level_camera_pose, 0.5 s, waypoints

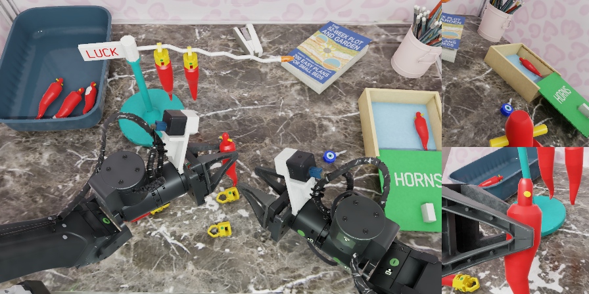R 55 539 215, -74 18 65, 67 20 71, 38. L 10 535 263, 85 10 51, 50 -46 -73, 26. Camera 716, 0 89 46, 100 0 0
R514635304426518565567520571038 L503634316585510551550454427026

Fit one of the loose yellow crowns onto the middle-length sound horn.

R514645302426543551559507580046 L486636309587517546548452427000
